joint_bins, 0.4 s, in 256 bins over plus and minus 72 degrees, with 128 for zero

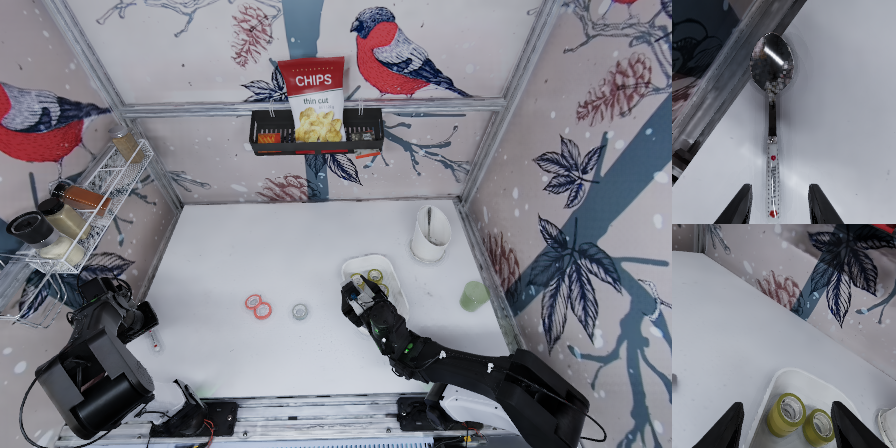R joints 48 65 16 36 26 -18, 275 -101 156, 90 38 -22, 44 -81 39, 59. L joints 42 80 46 -39 3 4, 217 484 59, 24 16 -96, 60 -80 2, 37. Camera -115 -51 886, 64 -1 -77, -2 -100 -1

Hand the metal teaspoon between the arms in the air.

140 137 134 137 132 125 177 128 128 128 128 128 128 112
